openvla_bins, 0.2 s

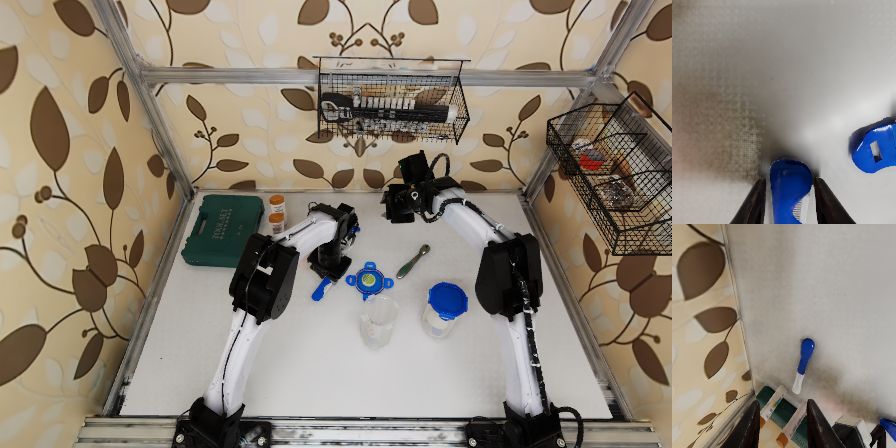R 137 -43 1014, -38 12 92, 8 99 -10, 32. L -19 149 1007, -2 65 76, 85 41 -33, 36. Camera 885, 0 -64 -77

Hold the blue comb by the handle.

128 129 129 129 128 128 88 128 129 129 128 128 128 98
